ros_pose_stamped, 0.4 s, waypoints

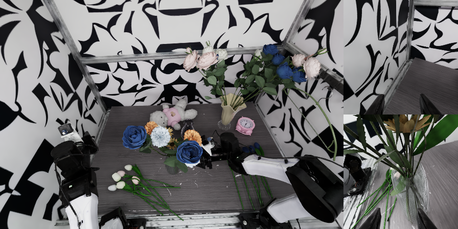R 236 -7 175, 2 98 -21, 97 -7 -22, 41. L 278 437 326, 88 41 -23, 43 -90 0, 41. Camera -75 68 824, 67 0 -74, -4 -100 -3
right_pose: {position: {x: 0.2361, y: -0.0067, z: 0.1752}, orientation: {x: -0.615, y: -0.476, z: -0.397, w: 0.488}}
right_gripper: {position: 0.0412}
left_pose: {position: {x: 0.2784, y: 0.4365, z: 0.3256}, orientation: {x: -0.763, y: -0.172, z: -0.608, w: 0.134}}
left_gripper: {position: 0.0406}

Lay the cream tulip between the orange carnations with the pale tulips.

right_pose: {position: {x: 0.3000, y: -0.0072, z: 0.2325}, orientation: {x: -0.590, y: -0.468, z: -0.310, w: 0.579}}
right_gripper: {position: 0.0418}
left_pose: {position: {x: 0.2784, y: 0.4365, z: 0.3256}, orientation: {x: -0.764, y: -0.172, z: -0.607, w: 0.134}}
left_gripper: {position: 0.0402}
